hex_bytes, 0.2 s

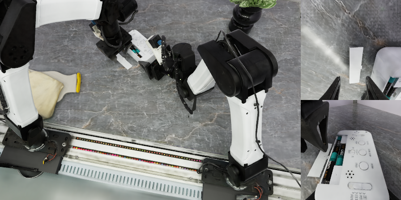R -10 691 472, -68 36 64, 69 0 73, 75. L -114 670 465, 5 100 4, 72 -6 69, 40. Camera 710, 0 92 40, 100 1 0

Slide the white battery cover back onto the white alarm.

800800800800800800A0F7FF7FC8098008008008F0
